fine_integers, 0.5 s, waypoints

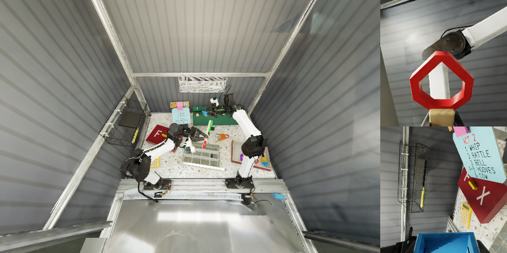R 427 -60 333, 17 93 -31, 16 -34 -93, 47. L 184 -39 362, -37 -92 13, 18 -21 -96, 18. Camera -147 49 897, 61 1 -79, -1 -100 -2
42698,-6036,33329,-18949,-364,-2782,4650,18367,-3900,36230,-6225,-19079,22876,1776

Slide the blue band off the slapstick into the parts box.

43089,-6345,33317,-18949,-417,-2933,68,18563,-4089,34980,-5734,-19196,22416,8
